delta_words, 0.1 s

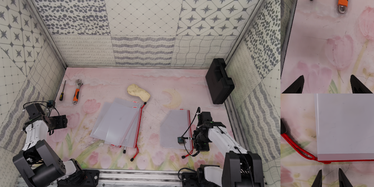R 292 922 284, -3 100 2, 4 -2 100, 24. L -456 856 395, -6 87 48, 99 -1 14, 74. Camera 946, -1 83 56, 100 1 0

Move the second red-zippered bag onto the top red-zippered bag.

R right 2 up 28 near 8 tipnear 2 tipleft 1 open 1 L right 0 tipaway 0 close 1
